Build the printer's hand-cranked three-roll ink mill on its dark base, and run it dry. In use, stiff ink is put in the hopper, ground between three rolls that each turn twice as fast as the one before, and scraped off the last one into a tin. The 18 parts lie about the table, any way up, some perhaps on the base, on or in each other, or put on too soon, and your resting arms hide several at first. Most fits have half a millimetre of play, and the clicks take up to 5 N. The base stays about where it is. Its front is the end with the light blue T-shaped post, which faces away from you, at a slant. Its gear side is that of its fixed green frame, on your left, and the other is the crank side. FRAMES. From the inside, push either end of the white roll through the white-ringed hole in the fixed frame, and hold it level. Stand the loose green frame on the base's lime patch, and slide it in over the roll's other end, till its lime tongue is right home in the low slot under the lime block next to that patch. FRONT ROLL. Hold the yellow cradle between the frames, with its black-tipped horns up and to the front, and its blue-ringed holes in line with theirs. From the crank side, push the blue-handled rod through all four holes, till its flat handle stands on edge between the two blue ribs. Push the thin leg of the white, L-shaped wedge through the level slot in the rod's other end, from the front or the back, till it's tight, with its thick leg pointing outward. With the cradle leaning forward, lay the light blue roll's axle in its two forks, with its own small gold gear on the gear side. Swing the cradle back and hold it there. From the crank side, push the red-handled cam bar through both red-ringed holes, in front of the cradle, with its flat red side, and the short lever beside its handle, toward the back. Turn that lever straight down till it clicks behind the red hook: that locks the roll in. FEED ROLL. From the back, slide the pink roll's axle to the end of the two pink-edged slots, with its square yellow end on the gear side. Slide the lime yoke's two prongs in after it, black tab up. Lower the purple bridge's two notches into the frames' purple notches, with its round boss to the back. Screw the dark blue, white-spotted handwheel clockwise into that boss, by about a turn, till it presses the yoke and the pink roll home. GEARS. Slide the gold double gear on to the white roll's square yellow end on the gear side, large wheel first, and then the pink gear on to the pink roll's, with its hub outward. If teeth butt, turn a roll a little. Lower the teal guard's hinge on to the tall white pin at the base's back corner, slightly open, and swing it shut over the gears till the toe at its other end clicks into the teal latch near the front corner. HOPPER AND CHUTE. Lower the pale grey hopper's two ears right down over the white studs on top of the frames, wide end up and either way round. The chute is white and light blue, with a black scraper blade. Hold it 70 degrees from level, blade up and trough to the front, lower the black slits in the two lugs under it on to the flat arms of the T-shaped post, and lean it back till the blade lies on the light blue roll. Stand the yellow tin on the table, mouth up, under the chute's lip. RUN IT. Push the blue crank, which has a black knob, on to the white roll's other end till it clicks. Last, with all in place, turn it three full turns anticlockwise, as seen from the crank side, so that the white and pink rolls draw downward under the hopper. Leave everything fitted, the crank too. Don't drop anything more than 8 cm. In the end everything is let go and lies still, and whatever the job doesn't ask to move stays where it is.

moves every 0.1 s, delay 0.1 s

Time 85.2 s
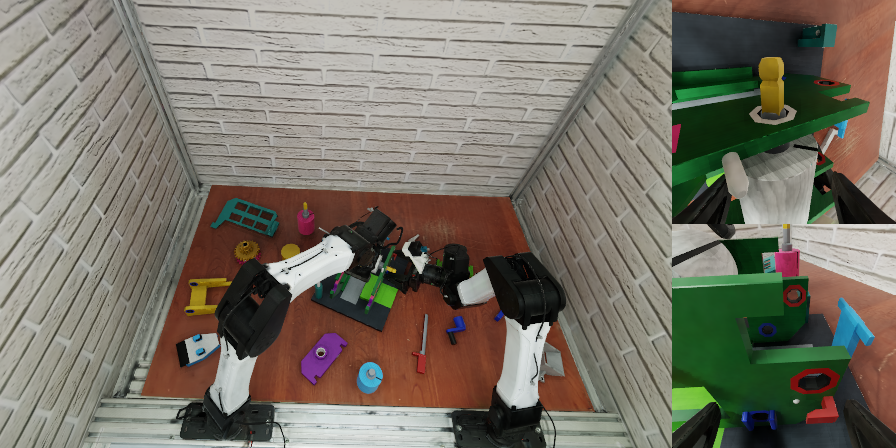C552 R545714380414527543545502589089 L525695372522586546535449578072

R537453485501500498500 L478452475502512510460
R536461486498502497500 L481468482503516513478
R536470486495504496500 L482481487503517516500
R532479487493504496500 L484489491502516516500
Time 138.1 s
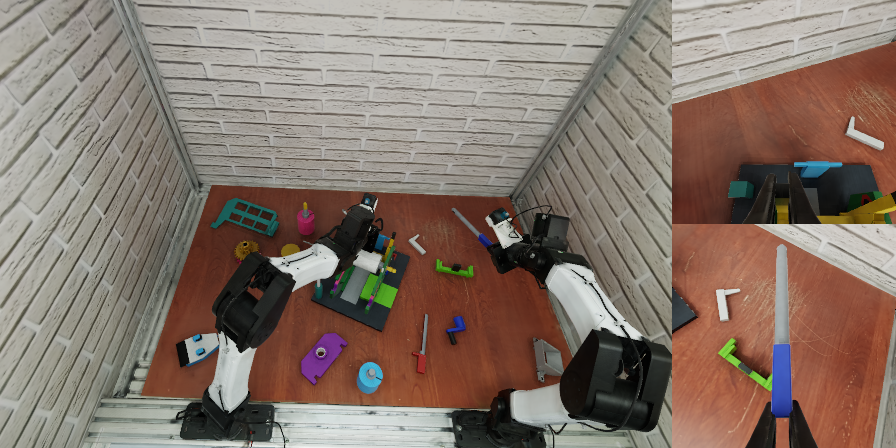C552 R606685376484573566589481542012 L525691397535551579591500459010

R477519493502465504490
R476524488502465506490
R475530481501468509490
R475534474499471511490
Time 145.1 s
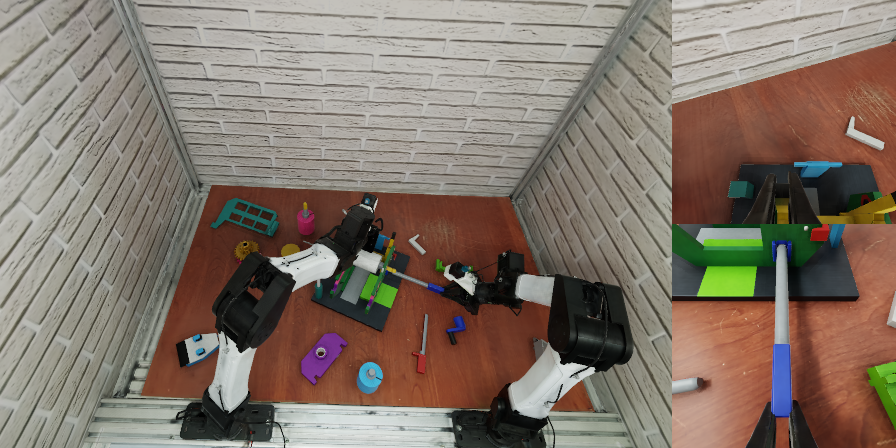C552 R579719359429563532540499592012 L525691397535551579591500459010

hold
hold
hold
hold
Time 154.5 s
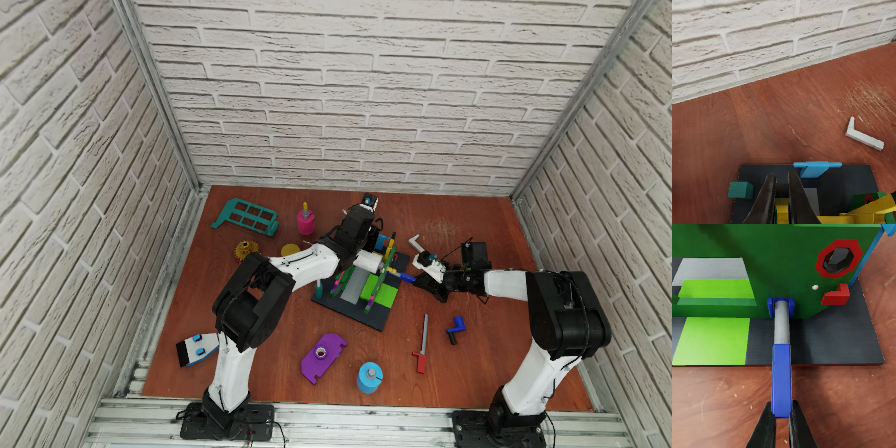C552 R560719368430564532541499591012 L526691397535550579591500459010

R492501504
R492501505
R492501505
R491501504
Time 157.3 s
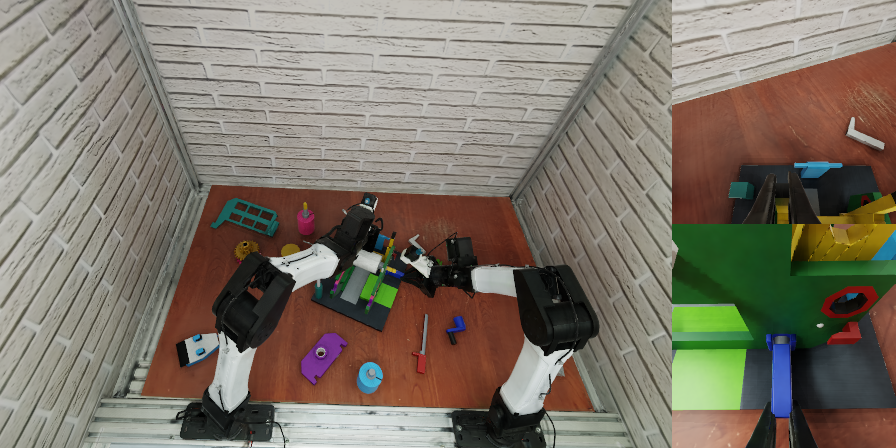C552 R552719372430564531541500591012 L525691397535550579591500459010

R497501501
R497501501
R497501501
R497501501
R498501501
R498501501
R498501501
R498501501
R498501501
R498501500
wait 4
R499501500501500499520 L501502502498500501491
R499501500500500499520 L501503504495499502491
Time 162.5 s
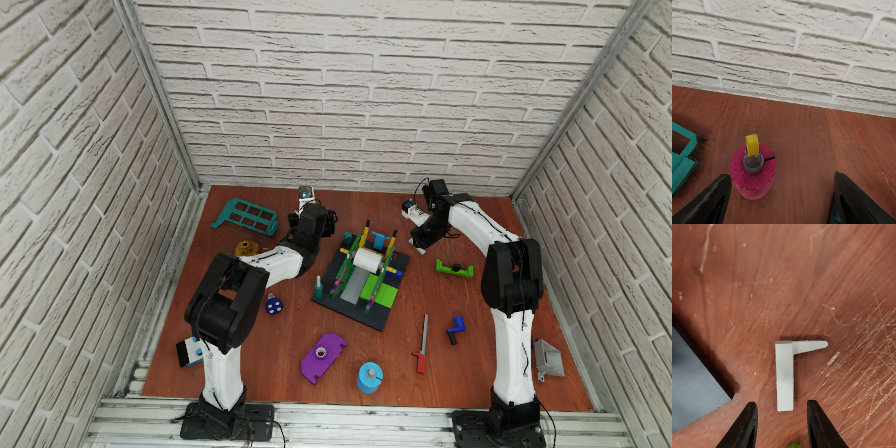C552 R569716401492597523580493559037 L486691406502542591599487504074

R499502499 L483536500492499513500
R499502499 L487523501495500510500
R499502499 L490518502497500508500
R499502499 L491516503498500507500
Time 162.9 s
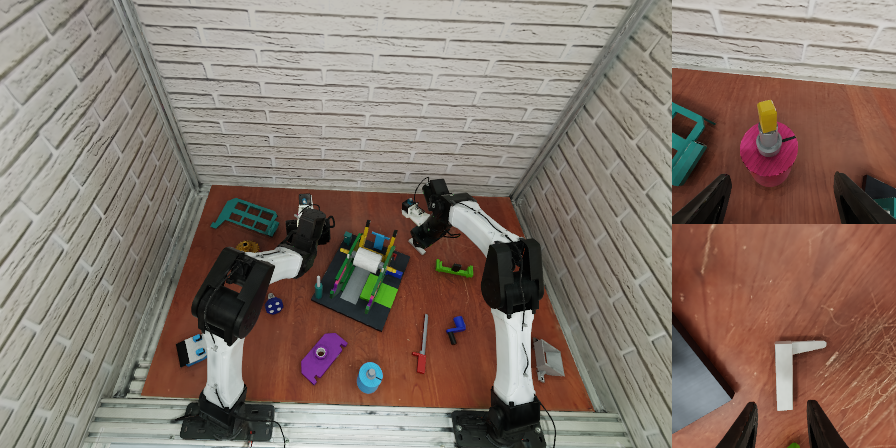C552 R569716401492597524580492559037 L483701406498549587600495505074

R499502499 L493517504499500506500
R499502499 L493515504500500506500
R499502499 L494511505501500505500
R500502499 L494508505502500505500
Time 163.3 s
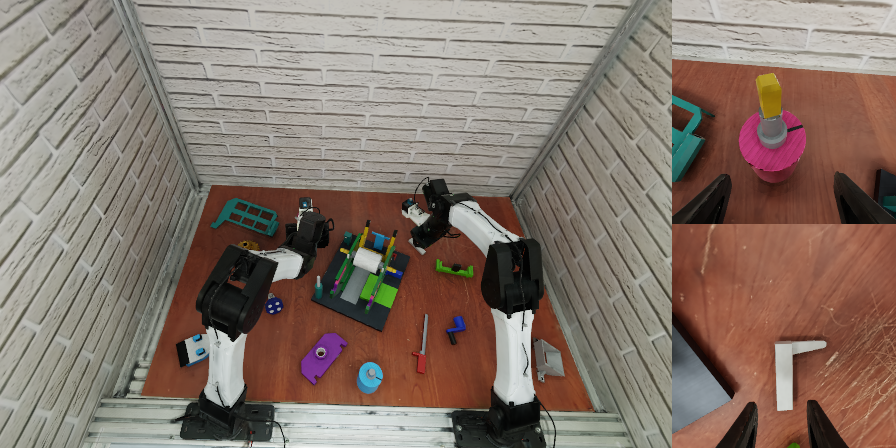C552 R569716401492597524580492559037 L482706406497551586600497505074

R500502499 L494507506502500504500
R500502499 L494508506502500504500
R500502499 L494506505501500504500
R500502499 L495504504501500504500
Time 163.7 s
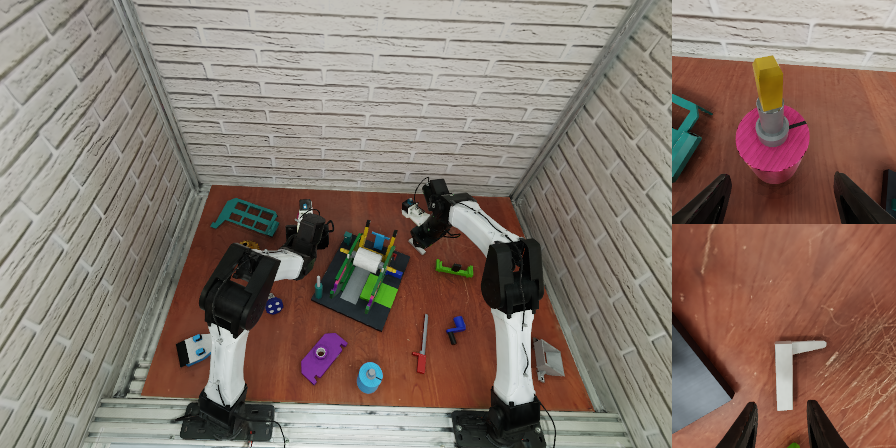C552 R569716401492597524580492559037 L482708407497551586600497505074

R500502499 L496501504502500504500
R500502499 L496500504502500504500
R500502499 L496500504502500504500
L496500503501500504500
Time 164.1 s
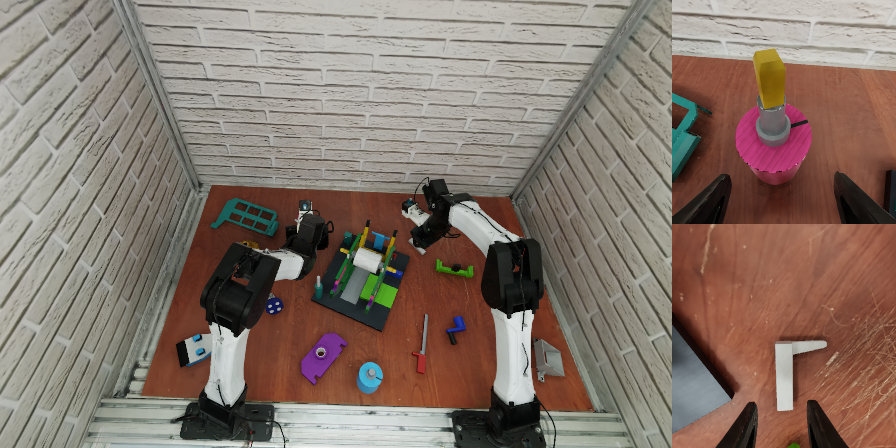C552 R569716401492597524580492559037 L482709407497551586600498505074

L496500503501500504500
L496499502501500503500
L497499502
L498498501
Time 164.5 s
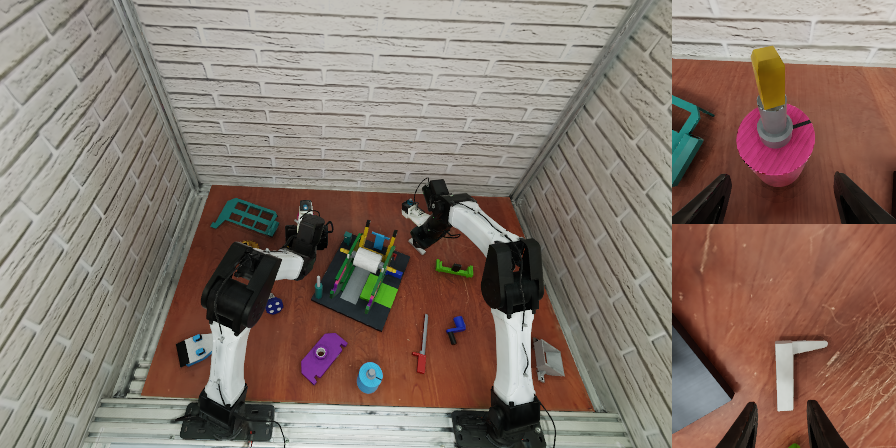C552 R569716401492597523580493559037 L481709407496550586600501505074

hold
hold
hold
L498505509
L497510519501499500500
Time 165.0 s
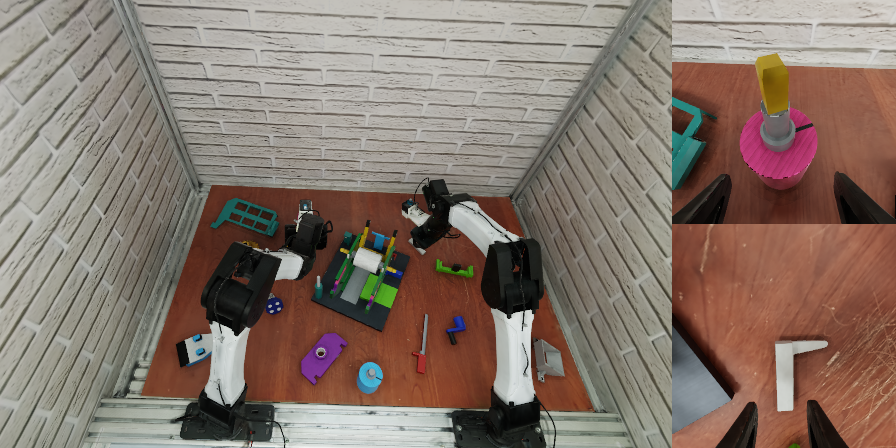C552 R569716401492597523580493559037 L481709408495550587600501505074

L497512524
L500507523
L503499518
L505494516503502498500
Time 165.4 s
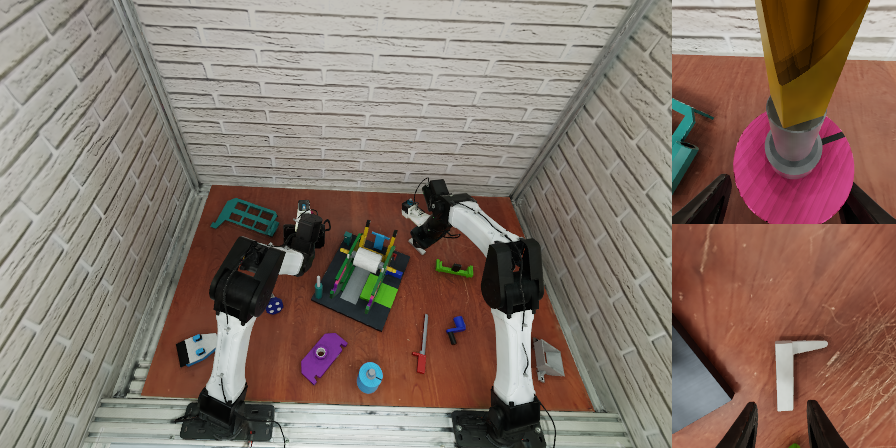C552 R569716401492597523580493559037 L478715413492551586600503507074

L505493512502502498500
L505495508502502498500
L505496505
L505496504
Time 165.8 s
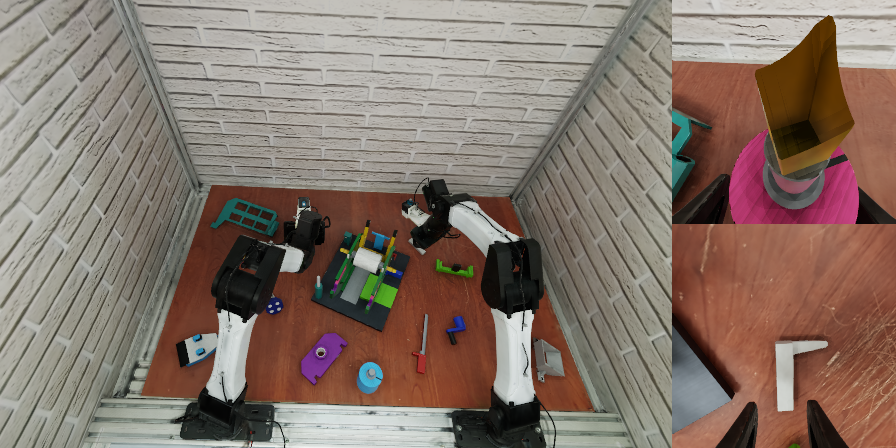C552 R569716401492597523580493559037 L478715415492550586600503507074

L505496504
L505497504
L505497504
L503497503
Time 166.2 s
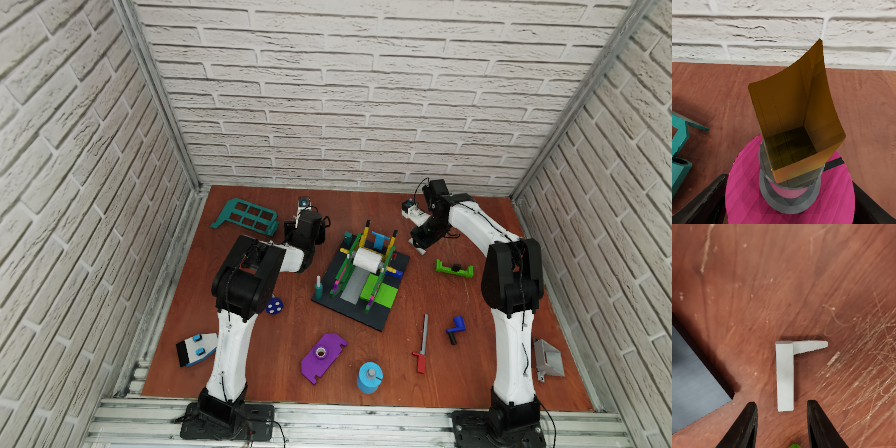C552 R569716401492597523580493559037 L479714416494549587600502506074

L502498501
hold
L500499500500500500466
L500499500500500500466
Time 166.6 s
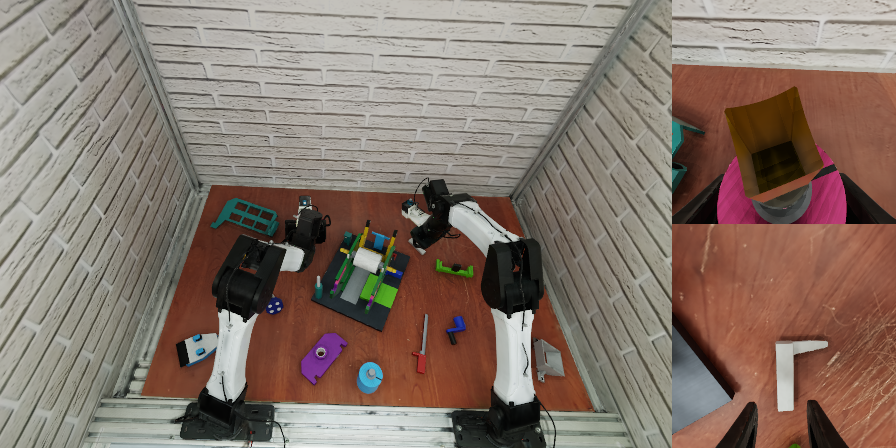C552 R569716401492597523580493559037 L480714416495549587600501505067

L500499500500500500482
L500499500500500500489
L500499500500500500489
L500499500500500500489
L500495500
L500491500
L500482500
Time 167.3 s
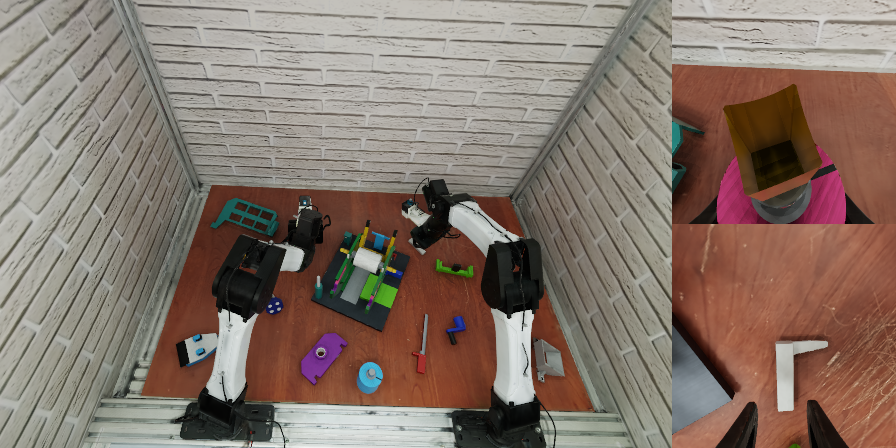C552 R569716401492597523580493559037 L480714416495549587600501505053

L500472500
L499472499
L499473499
L500473501503499499490
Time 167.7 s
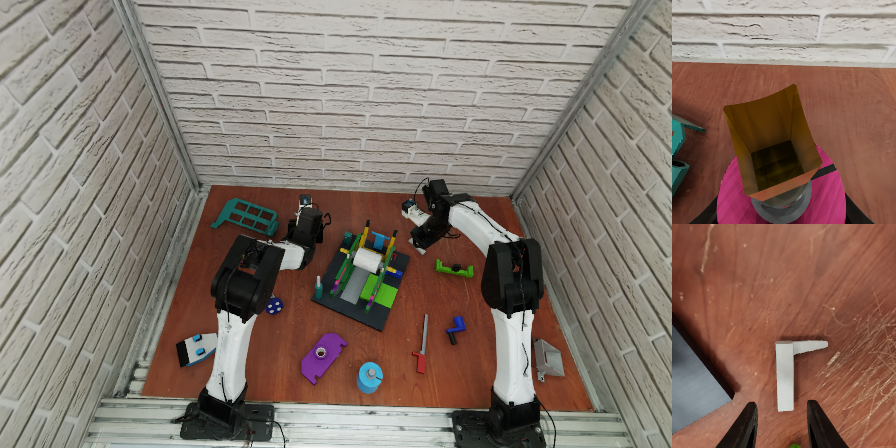C552 R569716401492597523580493559037 L480714416495552585600502505053

L500474503504499499490
L500474503505499498490
L501473504506499498490
L501475504506499498490
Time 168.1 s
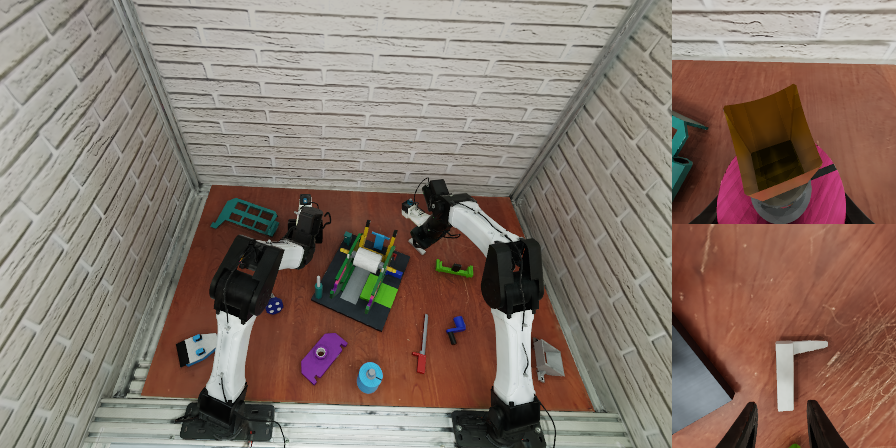C552 R569716401492597523580493559037 L480713415494553585600503505053

L500482503504499499490
L500491502
hold
hold
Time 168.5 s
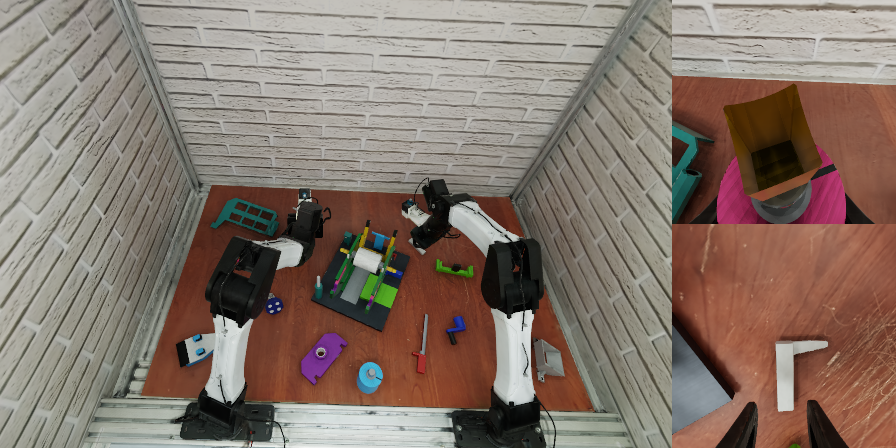C552 R569716401492597523580493559037 L480707416495550587600501505053

hold
hold
hold
L501502500
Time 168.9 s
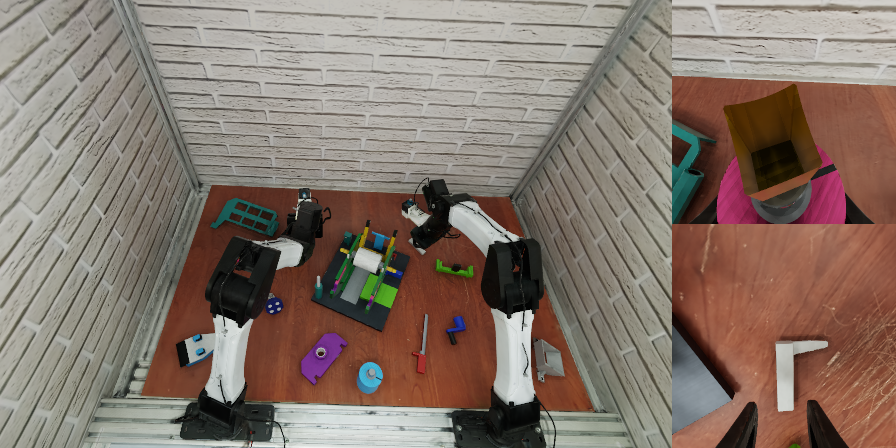C552 R569716401492597523580493559037 L479707416494549587600502506053

L501502500
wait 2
L500502500
R502486498500500501500 L497491499499500497490
R504472496 L493480498497499495490
R509460492502500505500 L488478496495497491490
R514447492505500508500 L483477495494495488490
R518441491507500510500 L480485493492494486490
R519447485507500511500 L480497489490494485490
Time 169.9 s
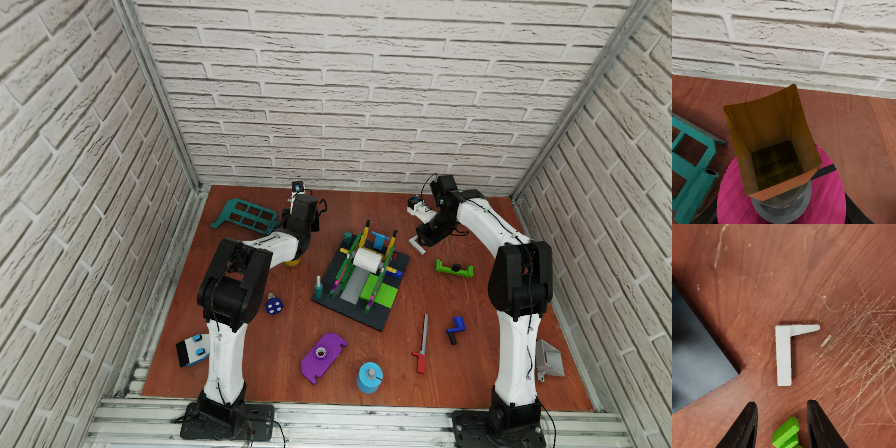C552 R572707398488596524582496558037 L476700416494552585599495510053

R517458480506498511500 L482505486488494485490
R516464476505497511500 L483505485488494484490
R514463478508497512500 L485503484488493484490
R513461478510497512500 L485499485490493483490
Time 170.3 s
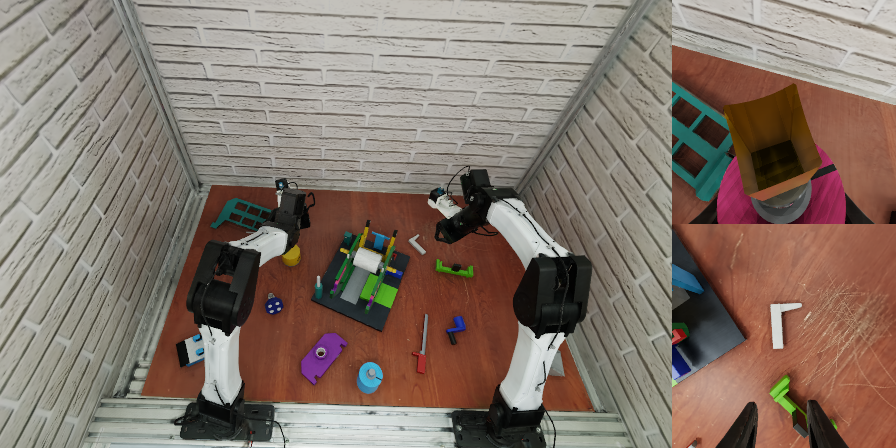C552 R580694392479593530583501556037 L469700414494560580597484519053

R512460477512497513500 L486497485490492484490
R510461477513496513500 L486498483490492484490
R510463476514496512500 L486499482490492484490
R508465475514495512500 L486500481490492484490
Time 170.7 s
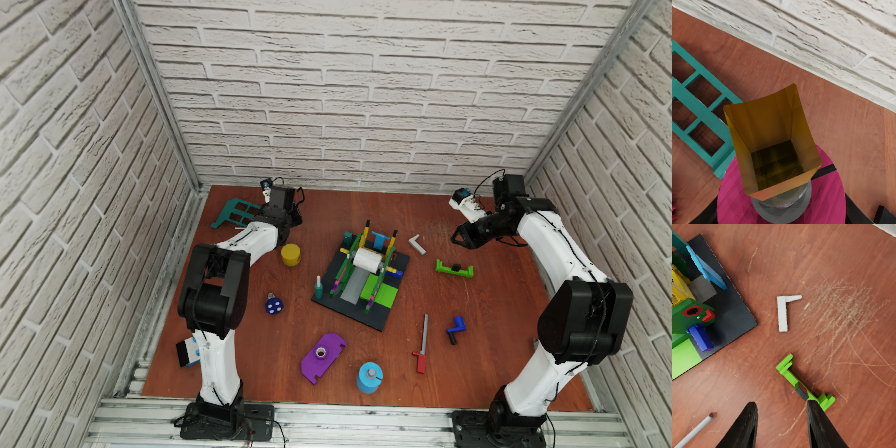C552 R586684382468587538583506556037 L464699411496567574591473530053

R506466472516495511500 L487501480490492484490
R505467471517495511500 L488502480489491484490
R504469469517494511500 L489502480489491484490
R502470469519494510500 L489502478489491484490
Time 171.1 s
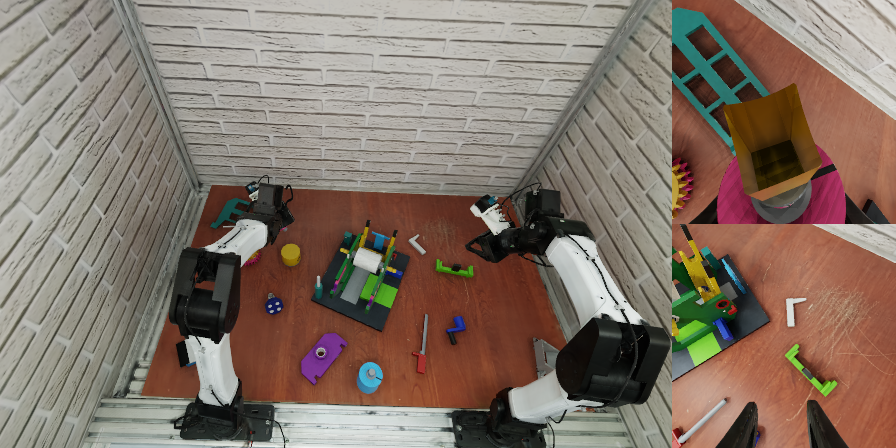C552 R590675371460578548582507557037 L458698407498573569583464541053

R500473467520494509500 L489502477489490484490
R497477468519494508500 L490503477490491485490
R496479471519493507500 L489504475489489483490
R495481474518493507500 L488506472487487481490
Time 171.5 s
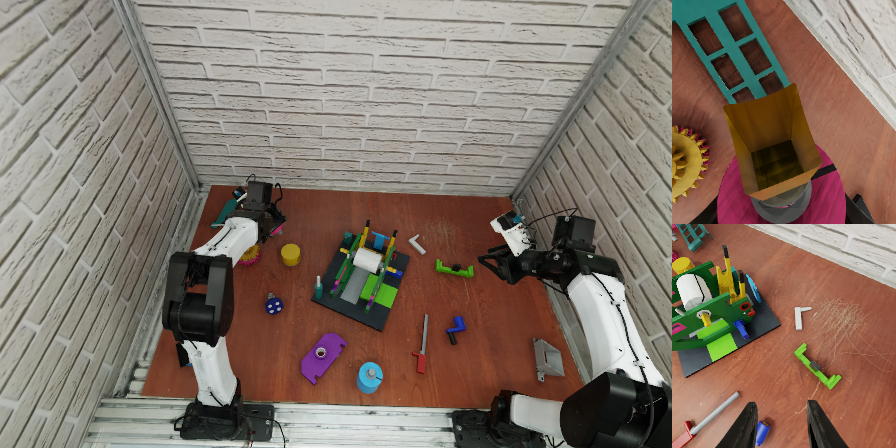C552 R592670360454567558581505559037 L454698403500577563574458552053

R495487484513494505500 L487508467486485480490
R494489494509495503500 L488510465485485479490
R495492502506496502500 L491512463484484479490
R497495503504497501500 L493516461483484478490
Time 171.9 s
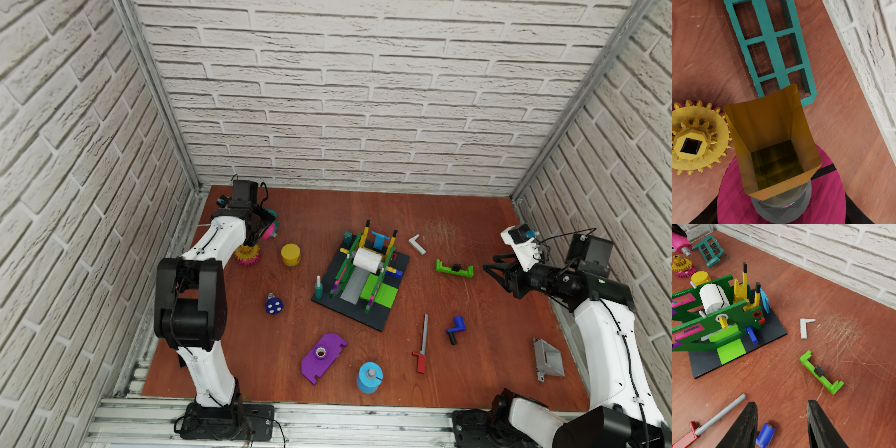C552 R591666353449557564579502561037 L448697397504582557556451566053

R498497503503497501500 L494520459482484478490
R498496503503498500500 L495521458482484479490
R499497502502498500500 L497521458482484479490
R499498502 L498519459482483479490
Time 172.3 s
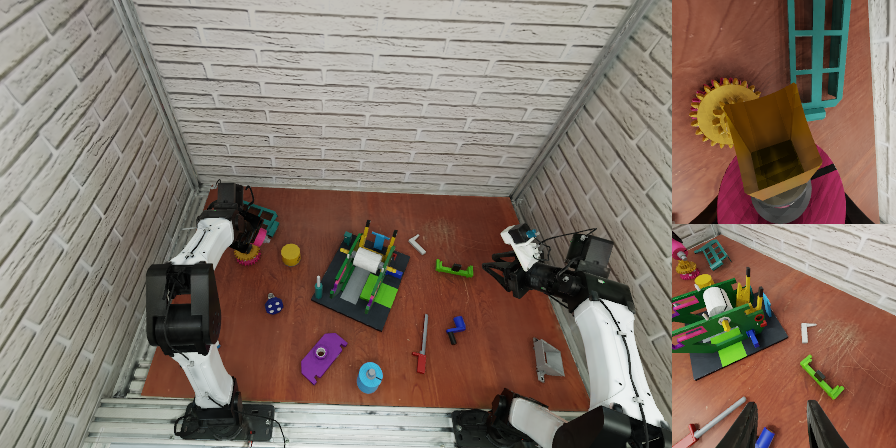C552 R590665353447555565578501563037 L444699390509586550535450580053

L500519459482483479490
L500520458482482478490
L501520457482482478490
L503520457481482478490
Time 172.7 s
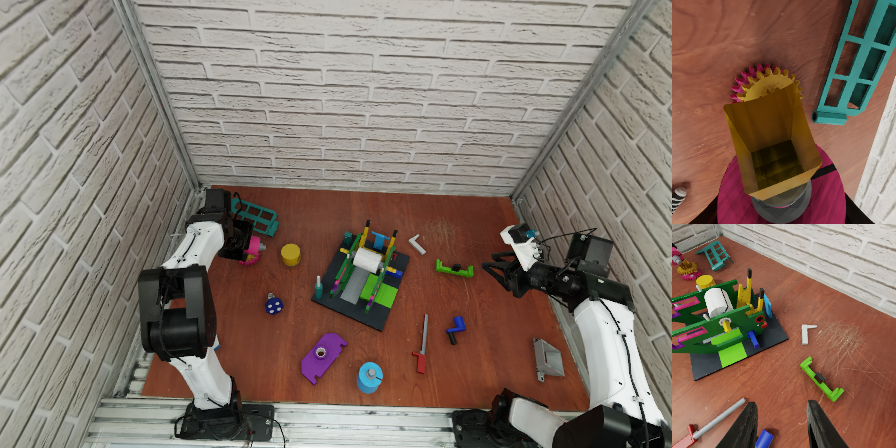C552 R590665353447555564577500564037 L441701383516589543511455589053

L504518458481482478490
L506518458482482478490
L507518457481481478490
L508517457481481478490
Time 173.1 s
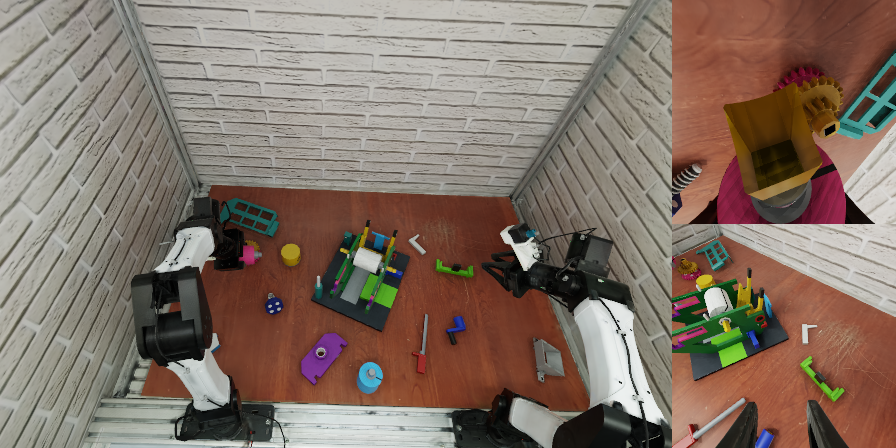C552 R590665353446555564577501564037 L438704375522590537488465593053

L509517459481481477490
L510517459481481477490
L511521461482483479490
L513522465484486481490
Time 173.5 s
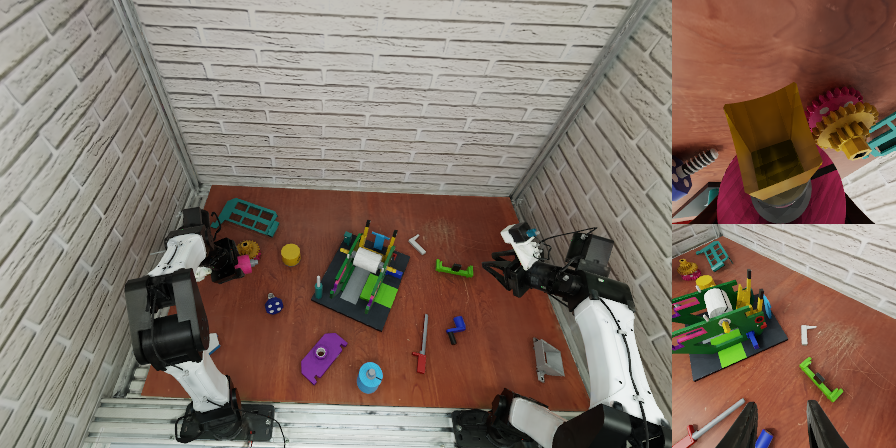C552 R590665353447555565577500564037 L437707369529590532468477592053

L514521469485488483490
L513515476489492486490
L512514481491495489490
L512516482492497490490
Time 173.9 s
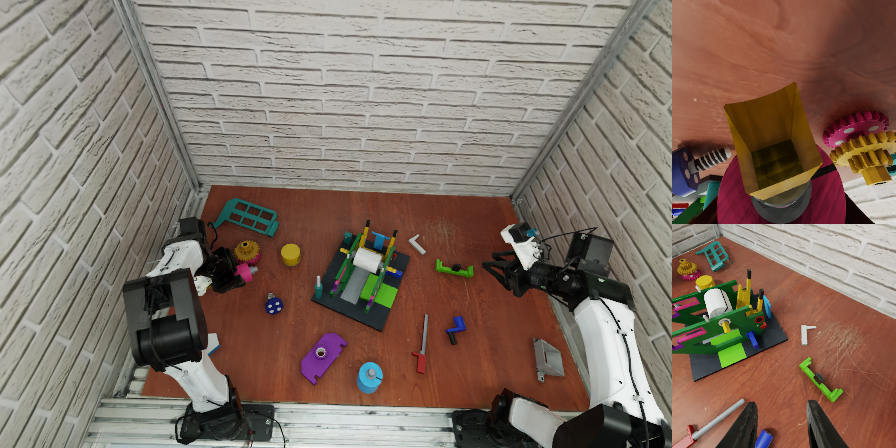C552 R590665353447555565577500564037 L437711364534589529455488588053

L512519481492498491490
L512520480491498491490
L511521480491499491490
L511522481491499491490
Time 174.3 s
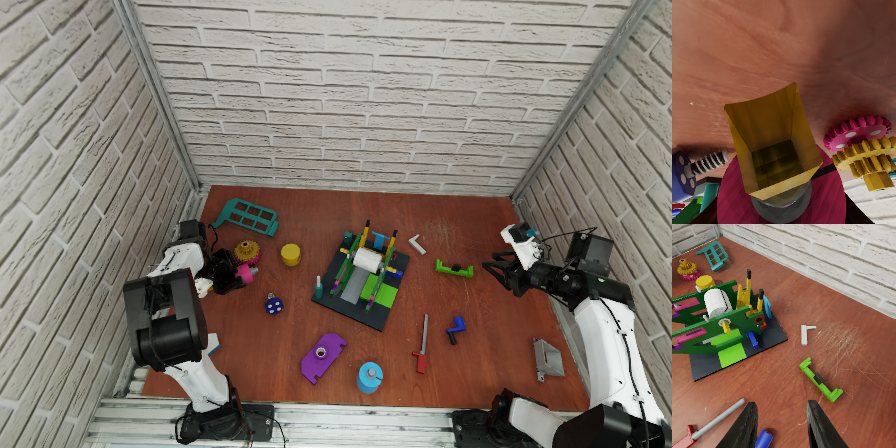C552 R590665353447555565577500564037 L437713364534589530454488588053

L511521481490499491490
L512519480490499492490
L512516480490499492490
L512515479490499492490
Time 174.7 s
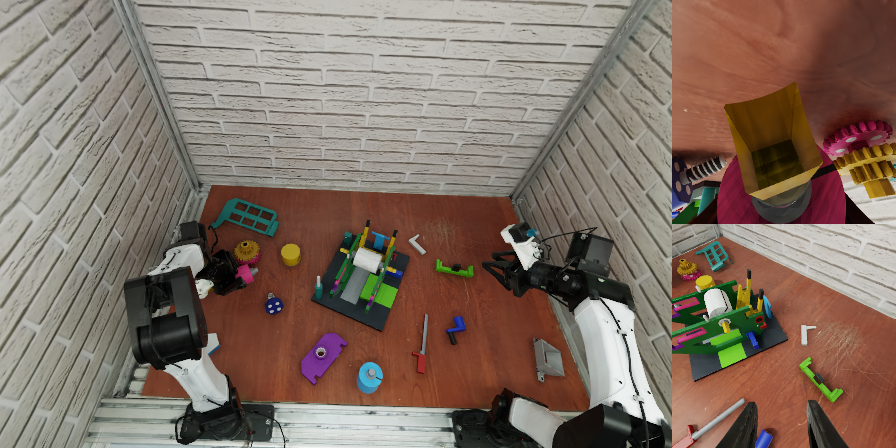C552 R590665353447555565577500564037 L437714365535589531453488587053

L512515479490500492490
L512515479490500492490
L511513481491500492490
L508509486493499494490
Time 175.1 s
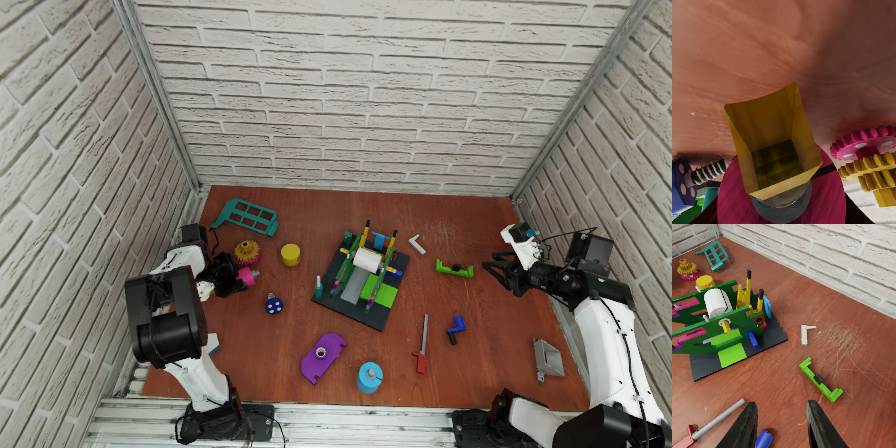C552 R590665353447555565577500564037 L438716363537588528453492588053

L504504491496499496490
L502501496
hold
hold
